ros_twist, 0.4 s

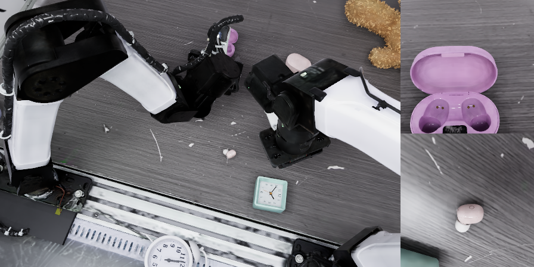R 170 -157 84, 9 -15 -98, 58 -80 18, 33. L 378 31 39, 91 -3 -42, -4 -100 -1, 74. Camera -96 -56 703, 38 11 -92, 28 -96 0

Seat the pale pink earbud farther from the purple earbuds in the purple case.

right_twist: {linear: {x: 0.000, y: 0.000, z: 0.000}, angular: {x: 0.00, y: 0.00, z: 0.00}}
right_gripper: {position: 0.033}
left_twist: {linear: {x: -0.045, y: 0.020, z: 0.041}, angular: {x: 0.48, y: 0.34, z: -0.66}}
left_gripper: {position: 0.063}
